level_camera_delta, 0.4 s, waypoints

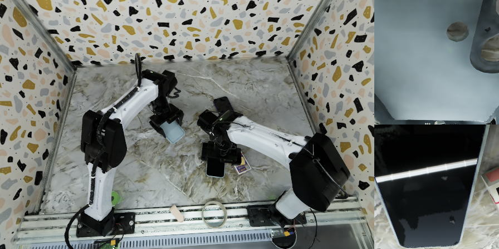R 117 723 205, 2 98 -20, 99 -5 -14, 92. L -70 699 333, 24 93 -29, 76 1 65, 74. Camera 775, -1 89 45, 100 1 0

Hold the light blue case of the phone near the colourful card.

R493535498499500503501 L500500500500500500460
